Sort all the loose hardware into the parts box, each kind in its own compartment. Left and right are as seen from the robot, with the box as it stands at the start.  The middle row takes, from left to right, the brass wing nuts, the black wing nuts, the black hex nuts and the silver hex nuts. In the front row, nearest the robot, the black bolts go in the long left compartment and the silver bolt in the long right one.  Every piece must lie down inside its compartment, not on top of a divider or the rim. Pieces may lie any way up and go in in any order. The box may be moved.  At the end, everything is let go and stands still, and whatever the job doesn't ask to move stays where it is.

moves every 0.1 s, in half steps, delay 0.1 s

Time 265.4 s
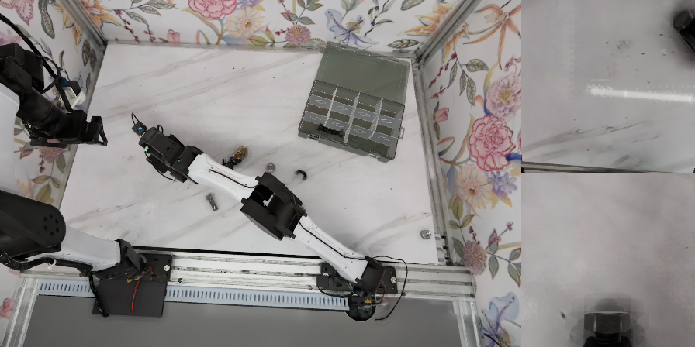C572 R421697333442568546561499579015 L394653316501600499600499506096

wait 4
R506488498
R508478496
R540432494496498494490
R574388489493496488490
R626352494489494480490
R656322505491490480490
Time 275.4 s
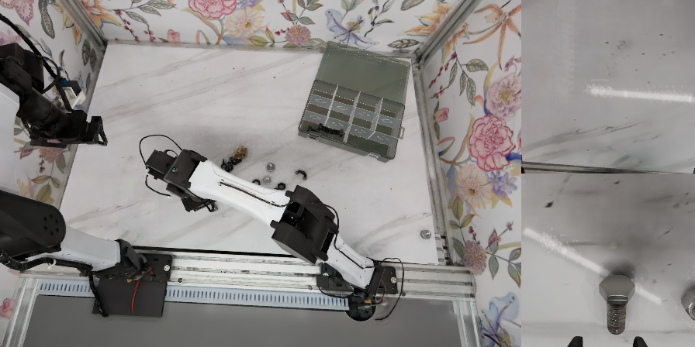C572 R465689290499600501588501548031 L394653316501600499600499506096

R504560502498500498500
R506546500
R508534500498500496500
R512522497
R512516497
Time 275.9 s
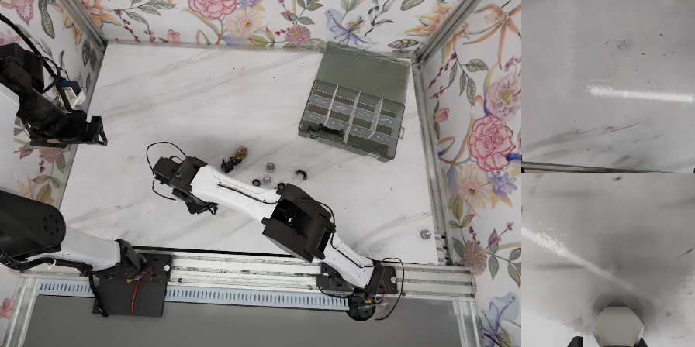C572 R465697290499600500588500548031 L394653316501600499600499506096

R512512497
R512512497
R512512497
R512512497
R512510497
R508506500
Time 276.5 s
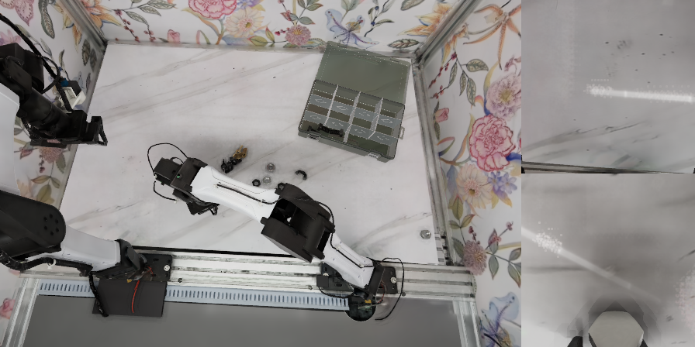C572 R466698289501600500588500548031 L394653316501600499600499506096

R504502502
hold
hold
R500498500500498500469
R498498500500498502469
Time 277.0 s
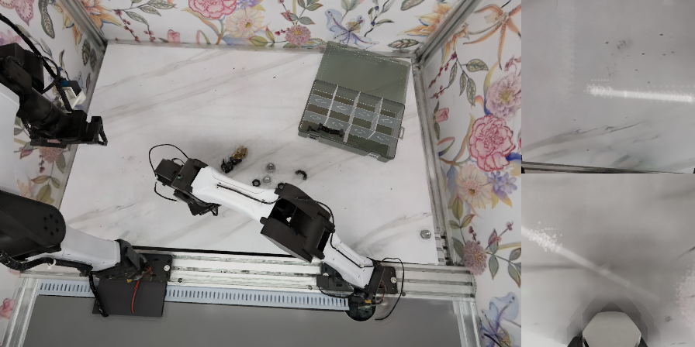C572 R467699289501600500588499548015 L394653316501600499600499506096

R498498500500498502485
R500498500500498500486
R500498500500500500486
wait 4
R500488500
R502478500
R516434507500496500490
R533392515502494500490
R571364531502486500490
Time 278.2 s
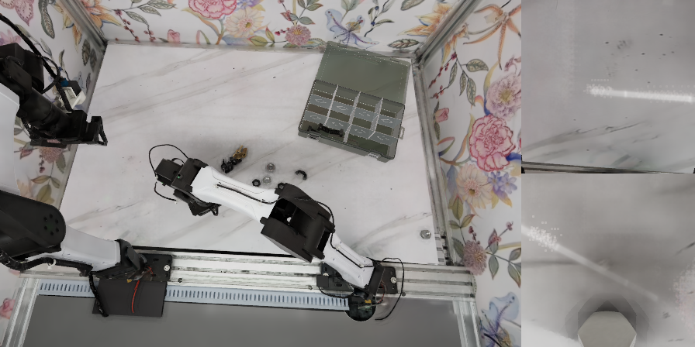C572 R468697289504600498587498549015 L394653316501600499600499506096

R604344545504482502490
R635366560508466504490
R655408563510452500490
R665456561510448492490
R657480561508450492490
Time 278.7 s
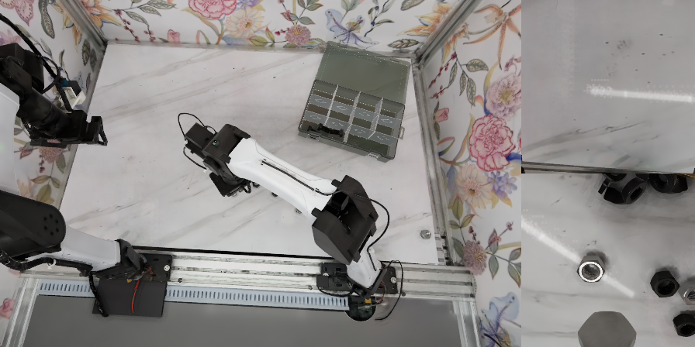C572 R494678300504600499579497562015 L394653316501600499600499506096

R649482563510452494490
R643474568512452497490
R643468570514454499490
R643468572514454499490
R645474567512454497490
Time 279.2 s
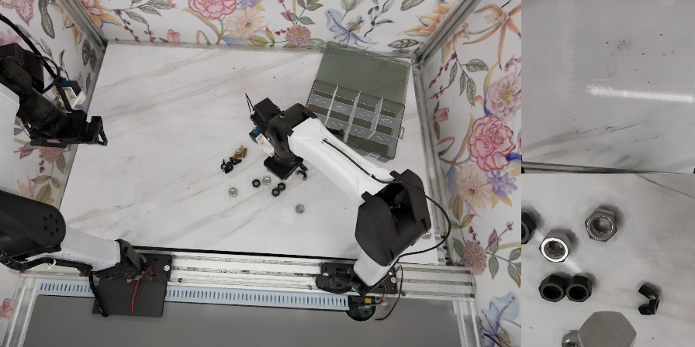C572 R526679313508600501564495577015 L394653316501600499600499506096

R645476567512452495490
R645478563512452493490
R645476563512452493490
R645474563512454493490
R645474565512456493490
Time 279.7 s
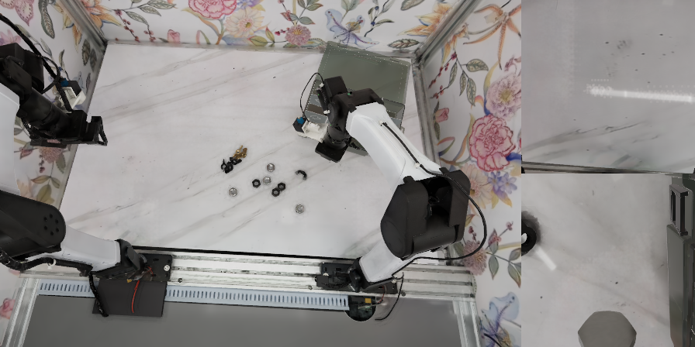C572 R558679325510599503547492588015 L394653316501600499600499506096

R639476570512460493490
R632480578514464493490
R603506571514472493490
R579530560512480493490
R542550540510486496490
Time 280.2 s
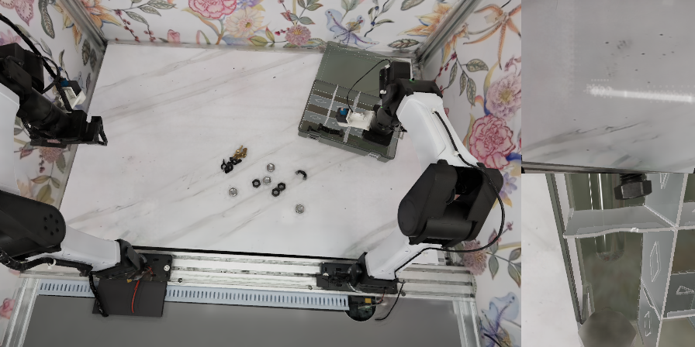C572 R585680335512599510535487593015 L394653316501600499600499506096

R517564529508492498490
R505560514504496500490
R502550508502498500490
R500528508502498500490
R498516506
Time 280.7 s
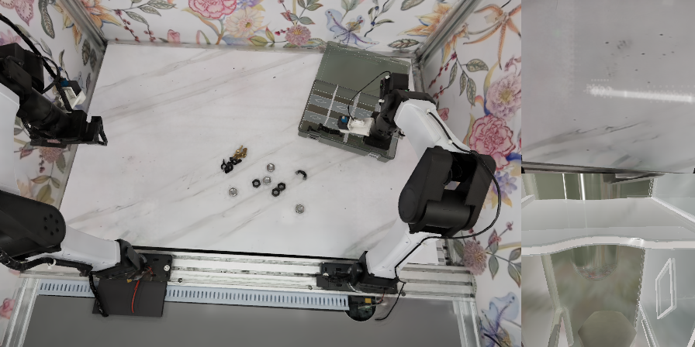C572 R586691337512599509531487594015 L394653316501600499600499506096

R498506504
R500504502
hold
hold
hold
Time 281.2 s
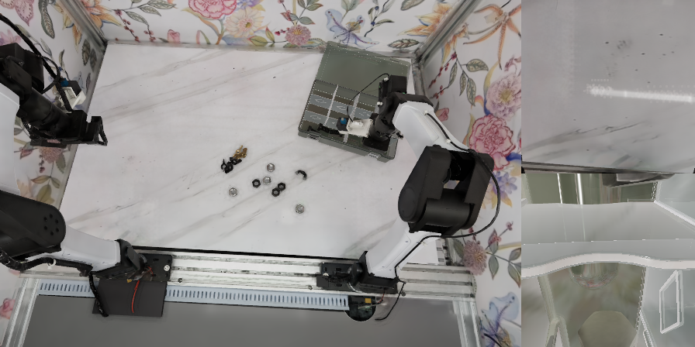C572 R586692337512599510531486594015 L394653316501600499600499506096

hold
hold
R498500500500500500514
R498498500500500500508
R500498500500500500506
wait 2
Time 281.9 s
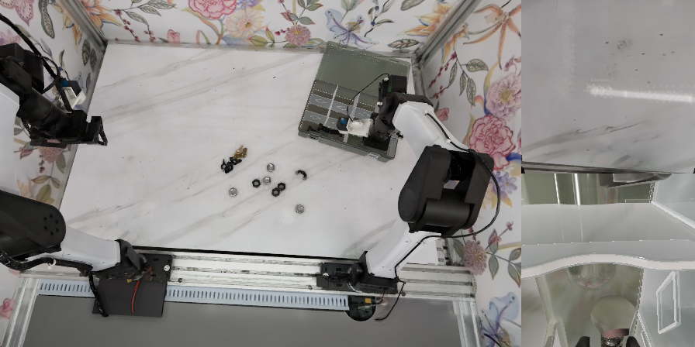C572 R586692337513599511531486594022 L394653316501600499600499506096

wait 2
R500486500
R500474498
R502434494500502500500
R506392490500504500500
R520380461502514498500
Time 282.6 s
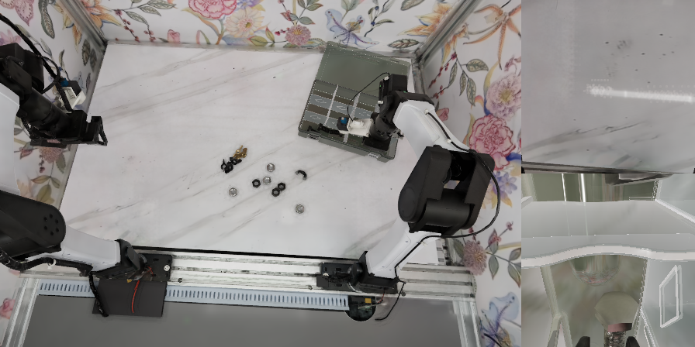C572 R586689337512599509531488594022 L394653316501600499600499506096

R533386426502524496500
R554424377498538494518
R571464349492550490518
R576490332488554491510
R577496336489554488500
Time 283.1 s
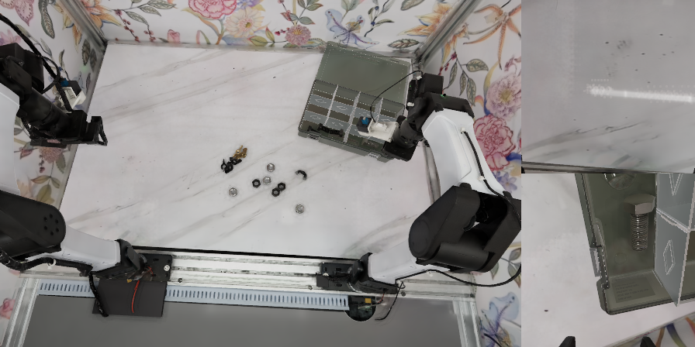C572 R596675317517598506550486586039 L394653316501600499600499506096

R577490344495550488500
R575488350497548486500
R577496356499548486500
R576506360499546486500
R565524383499538488500
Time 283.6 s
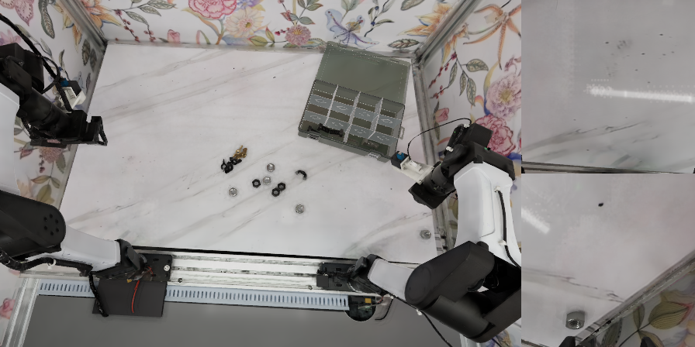C572 R612676285522597495576486563039 L394653316501600499600499506096

R554532407499528488500
R537530442500518490500
R526526463500510492500
R519512481502506494500
R511506487502504494500
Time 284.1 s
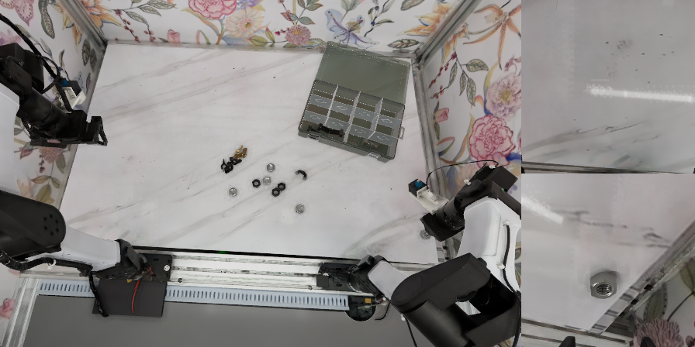C572 R618683271523597489585486551039 L394653316501600499600499506096

R510500494
R506498496
R504496496
R504494496
R504494496
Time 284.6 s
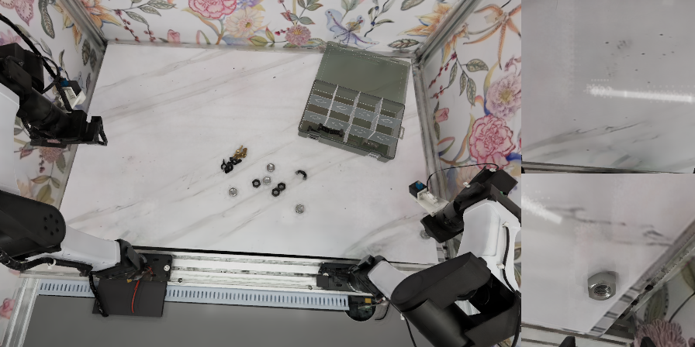C572 R619684270523597489585485550039 L394653316501600499600499506096

R504494496
R502496496
R502498498
hold
hold
hold
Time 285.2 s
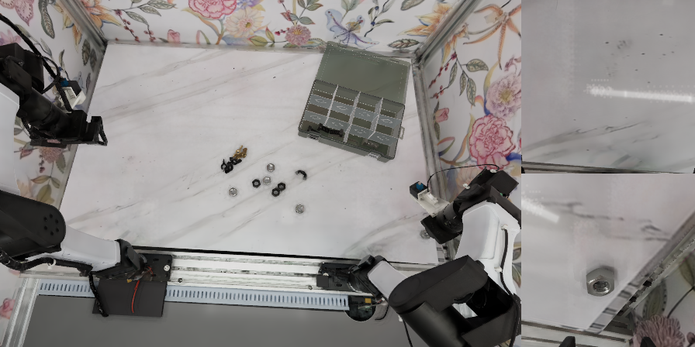C572 R619683270525596490585483550039 L394653316501600499600499506096

R508516504502496498500
R516534509504494496500
R516552505504494498500
R516562505502494498500
R512560503502496500500
R510554504502496502500
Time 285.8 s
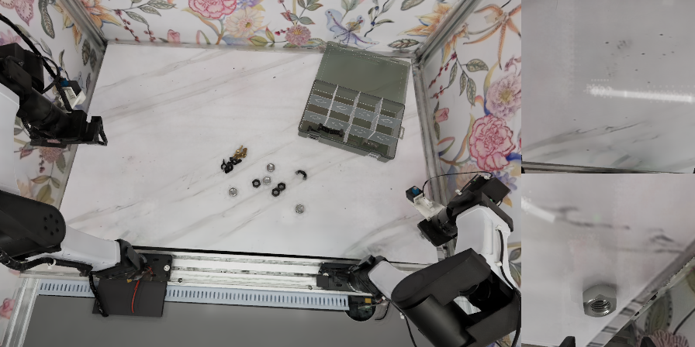C572 R620692268526596490584483552039 L394653316501600499600499506096

R508540502500498502500
R504532502500500504500
R500520502
R498514502
R496510502
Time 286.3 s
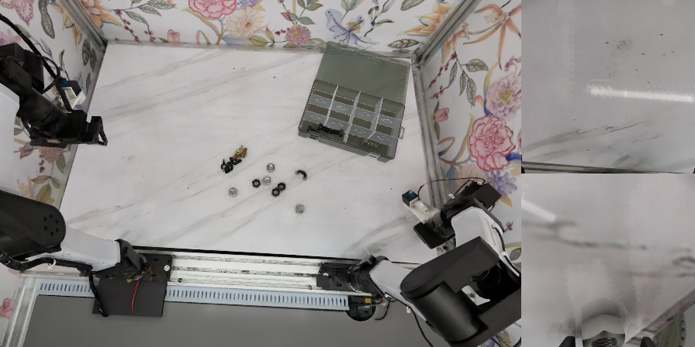C572 R622697268526596490584483552039 L394653316501600499600499506096

R496510502
R494510500
R494510500
R494508500
R496504502
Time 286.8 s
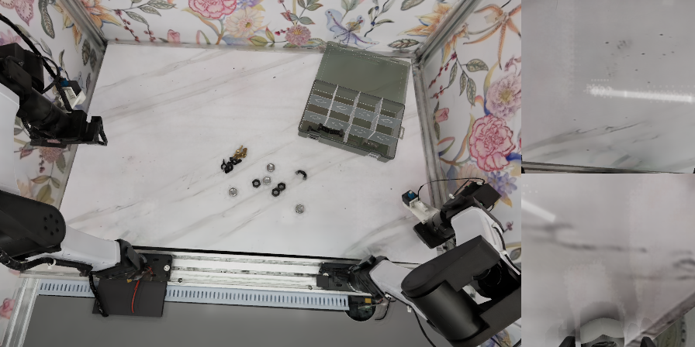C572 R621697268525596489584484552039 L394653316501600499600499506096

R498502502
hold
hold
hold
R500500500500500500460
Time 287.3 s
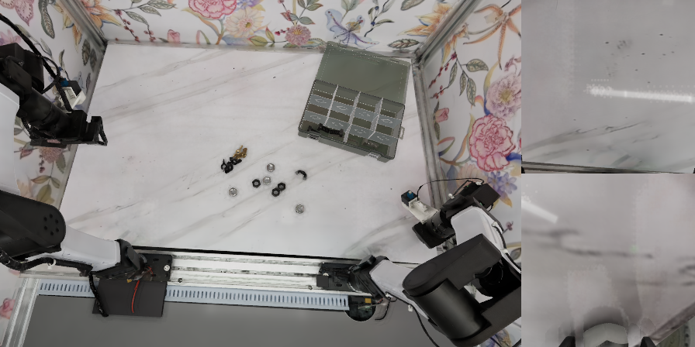C572 R621698268524596489584484552039 L394653316501600499600499506096

R500500500500500500460
R500500500500500500477
R500498500500500500477
R500498500500500500477
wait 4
R500488502
R498478502
R491436524502504498490
R484396545506510496490
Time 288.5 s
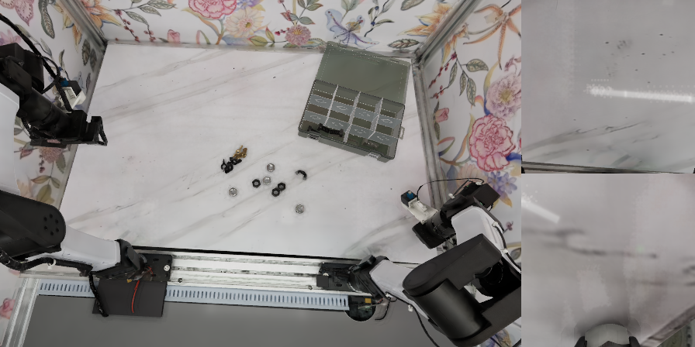C572 R620696268523597488584486552024 L394653316501600499600499506096

R472370585514524493490
R457372606516538497490
R443416621516552501490
R440458625516562505490
R442492625518578507490
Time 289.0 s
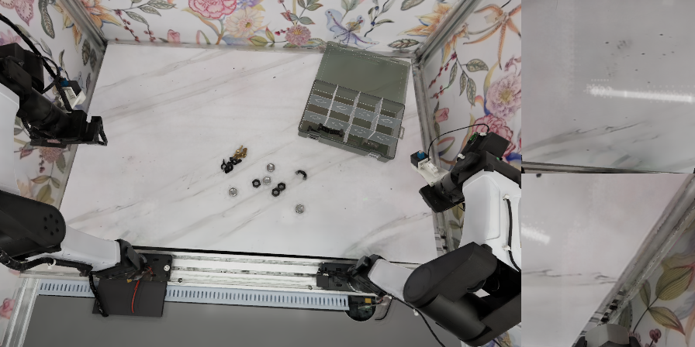C572 R615675294527596498589476539023 L394653316501600499600499506096

R450498630524592505490
R458494640528590501490
R461490646528584497490
R461490648526574497490
R461492648524568497490
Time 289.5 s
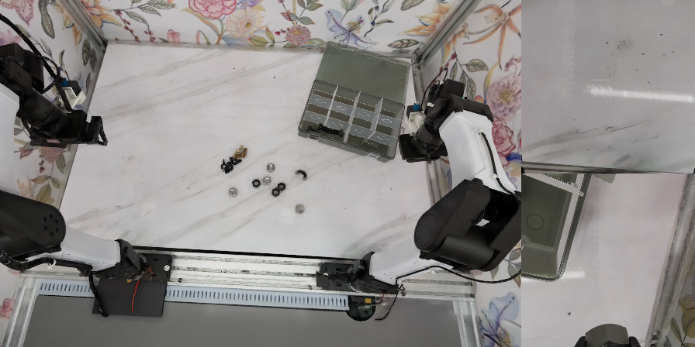C572 R605675324524597500597476495023 L394653316501600499600499506096

R466496636524556497490
R472500621522546497490
R488522589518532497490
R501540566514520495490
R512562538508512496490
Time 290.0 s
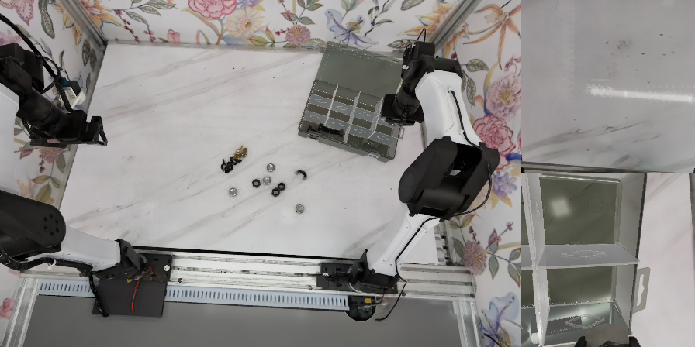C572 R600678346525597505593478471023 L394653316501600499600499506096

R517574531508508496490
R517568519506506496490
R515560511502506496490
R513540511502506496490
R512526509504504496490
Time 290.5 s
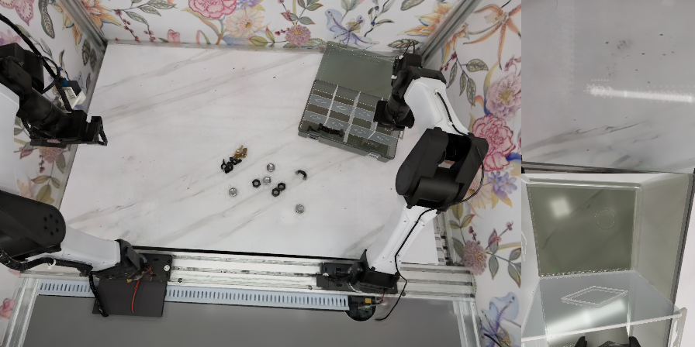C572 R600690348525597504593477470023 L394653316501600499600499506096

R510518506504504496490
R508514504502504496490
R508508506502504496490
R508504508504504496490
R508504508504504496490
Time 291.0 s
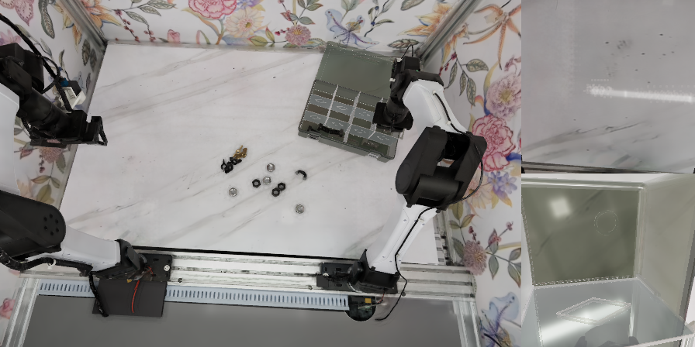C572 R601691348525597504593477470023 L394653316501600499600499506096

R508506508504504496490
R508506506
R506506502
R506506498
R504504498
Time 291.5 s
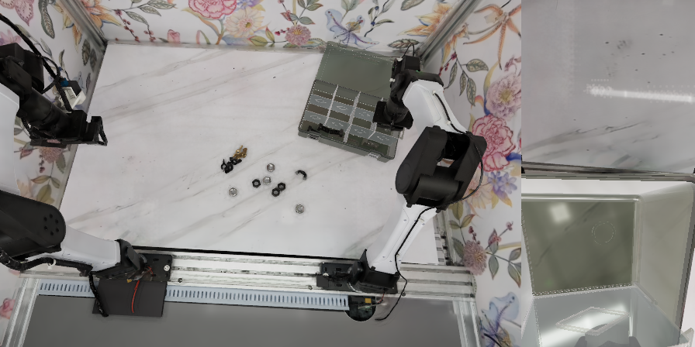C572 R601692349526596506592477468023 L394653316501600499600499506096

hold
hold
hold
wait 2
R498498500500500500514
R498498500500500500506
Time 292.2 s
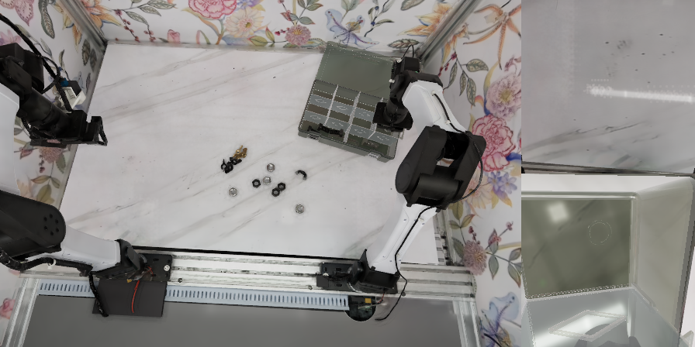C572 R602692349527596505592476468024 L394653316501600499600499506096

hold
hold
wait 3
R498486498
R496476498
R490436494
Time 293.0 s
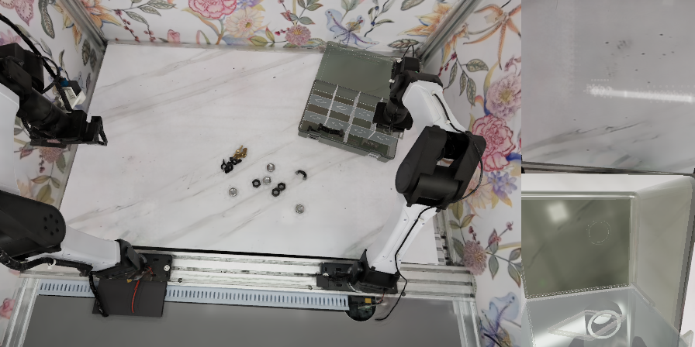C572 R602692348527596504592476468030 L394653316501600499600499506096

R484396493
R484386493
R479388487
R465416480502498502500
R455442476502498504500
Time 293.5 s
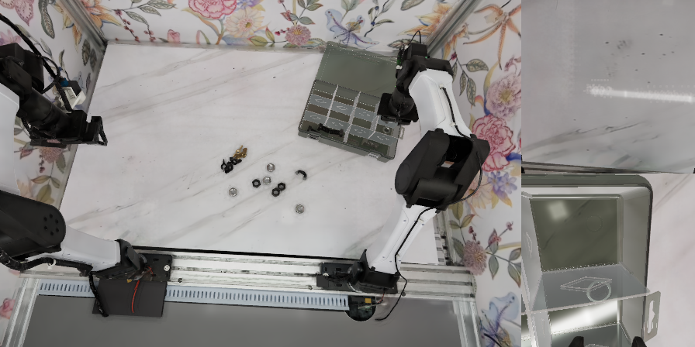C572 R600679348527596504591476467030 L394653316501600499600499506096

R418460466500494508500
R388470457501492512500
R353476445499488516510
R337474443499486520510
R335474439499486520506
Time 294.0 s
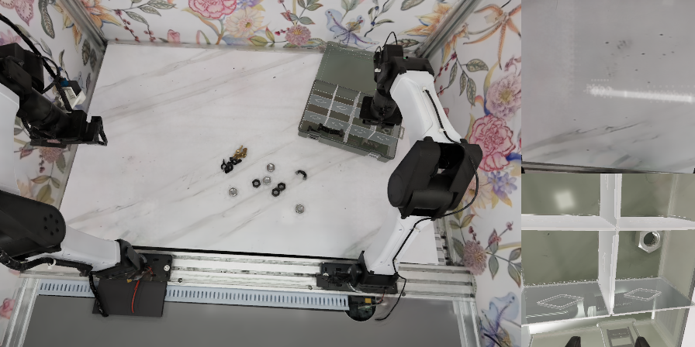C572 R579677341522597503595479475039 L394653316501600499600499506096

R337476439499488522500
R339480435499488522500
R341480435497490522500
R339480435497488522500
R339480437497488522500
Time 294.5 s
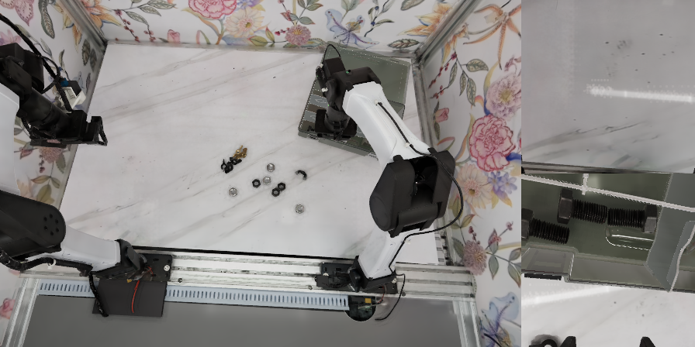C572 R546677331512599502599488488039 L394653316501600499600499506096

R341488437497488522500
R343494439497488522500
R366510450499490518500
R386524465499490516500
R423532480499494512500
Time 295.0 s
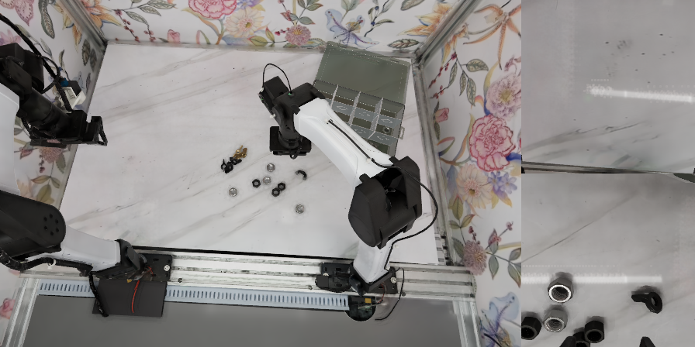C572 R517678320504600502600496501039 L394653316501600499600499506096

R447538484496496508500
R469528487496498506500
R481520487496498504500
R485514489496498504500
R487512489496498504500
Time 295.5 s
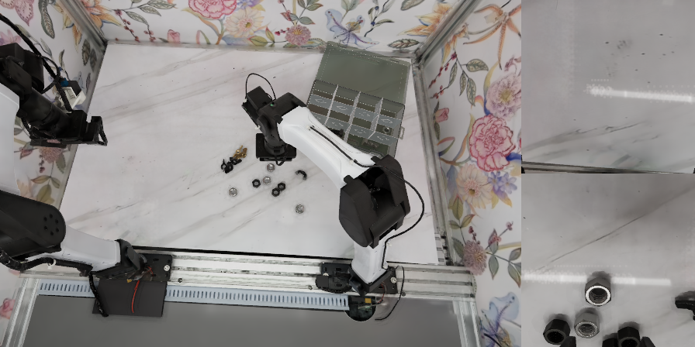C572 R511682319502600502600498502039 L394653316501600499600499506096

R489510488494498502500
R491510488494498502500
R491508488
R492506490
R494504490
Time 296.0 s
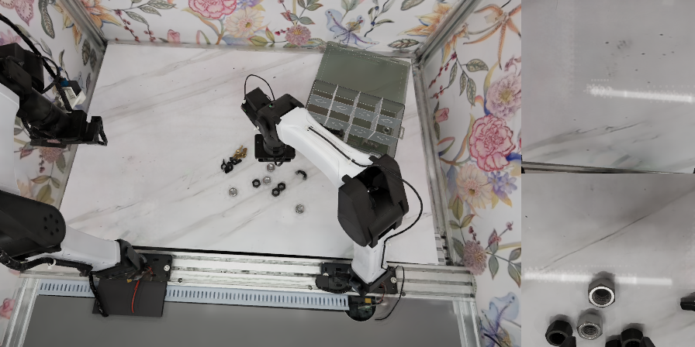C572 R511683318501600501600499502039 L394653316501600499600499506096

R496504494
R500504496
R502502498
hold
hold
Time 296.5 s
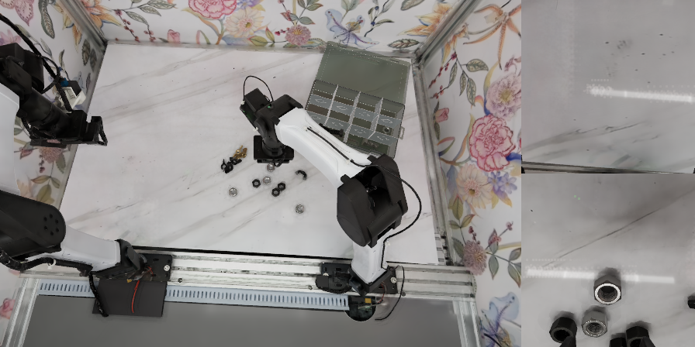C572 R510683318500600500600500502039 L394653316501600499600499506096

hold
R496518506504496502500
R492536510506490504500
R490554510506488504500
R489560513506486504500
R491556512506490504500
R492548510504494502500
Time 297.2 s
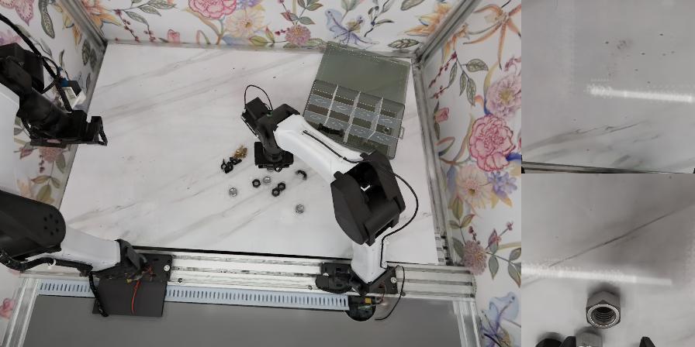C572 R511694317501600498600499506039 L394653316501600499600499506096

R492532508504496502500
R494520508
R496510506
R496504506
R494498506
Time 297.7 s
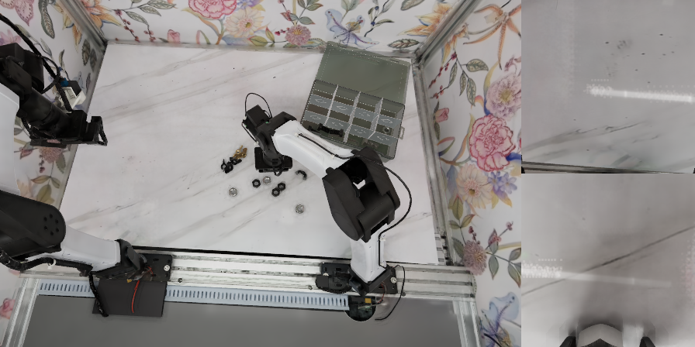C572 R511699317501600498600499507039 L394653316501600499600499506096

R494498506
R496496506
R496498504
R498498504
R498498504
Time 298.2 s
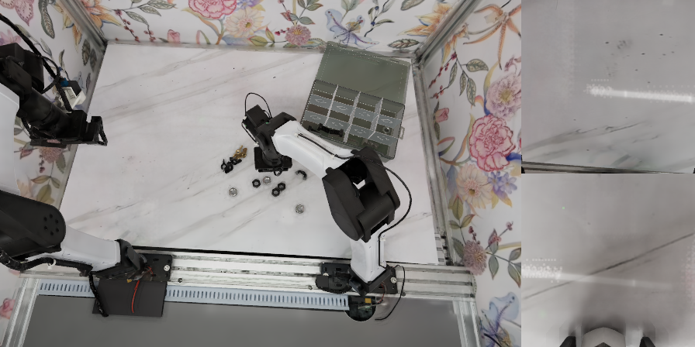C572 R510699317500600499600500508039 L394653316501600499600499506096

hold
hold
hold
R500498500500500498461
R500498500500500498461
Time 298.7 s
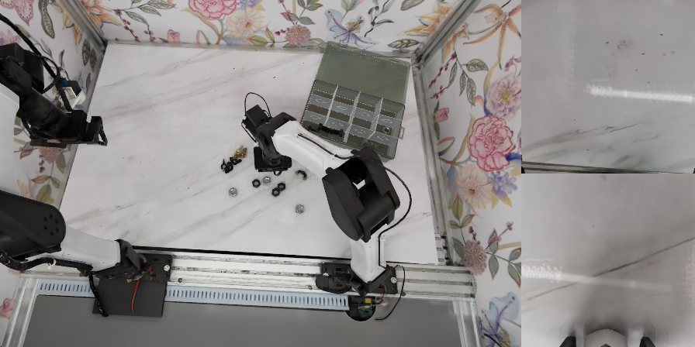C572 R510699317500600500600500508023 L394653316501600499600499506096

R502498502500500498478
R502498502500500500478
R502498504500500500478
R500498504
R500498504
R500498504
R500498504
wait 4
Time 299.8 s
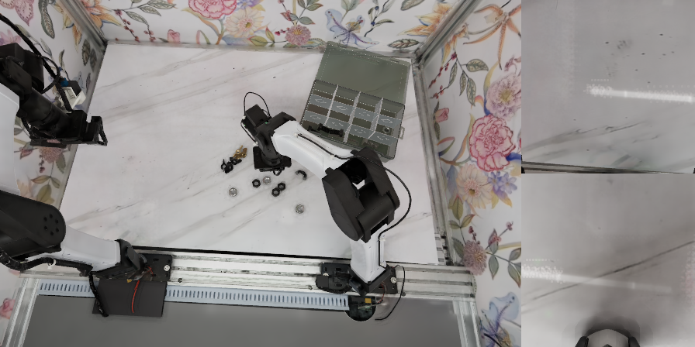C572 R510698318500600500600500509023 L394653316501600499600499506096

hold
R500488500
R502478500
R520432505502504500490
R541394510502506502490
R585370522506512506490
R622356534512516509490
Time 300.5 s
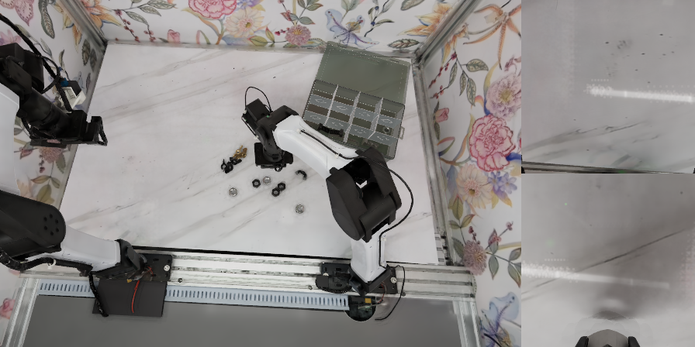C572 R513690320500600500600500507023 L394653316501600499600499506096

R648390543517514513490
R652430547519508515490
R648470543515506515490
R646492539513506515490
R640492546517508517490
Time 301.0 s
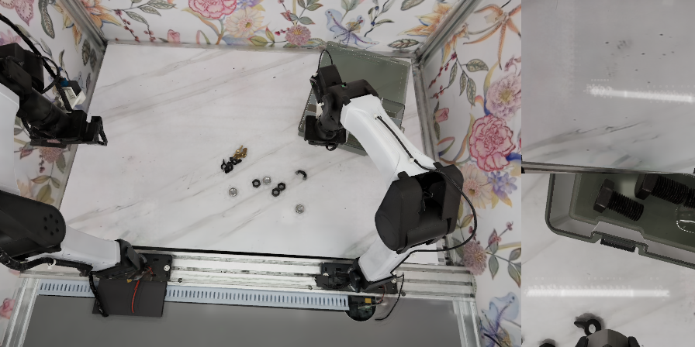C572 R548677331495600508599506491023 L394653316501600499600499506096

R638486550521508517490
R637482552523510517490
R635482554521510517490
R633484562521510517490
R633488566521512517490
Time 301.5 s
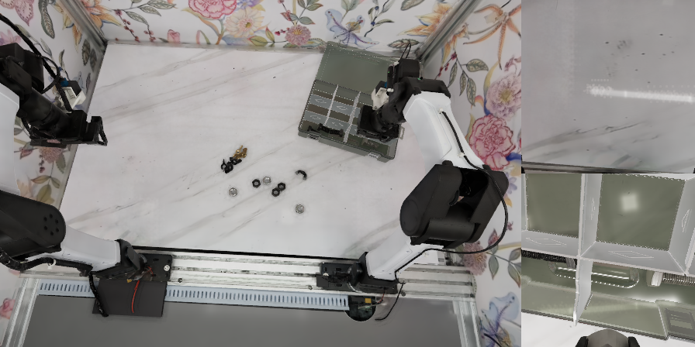C572 R581676340490598518596514477023 L394653316501600499600499506096

R611496557519510513490
R588498550519508511490
R546518546516504507490
R514538547516500505490
R492560540512498505490
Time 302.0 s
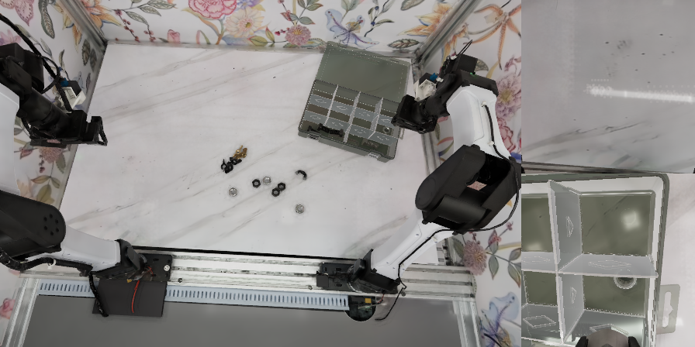C572 R601679348489596525593519469023 L394653316501600499600499506096

R483576533510496506490
R479570521506496506490
R477558517504498506490
R481532517506498506490
R485516515506498506490
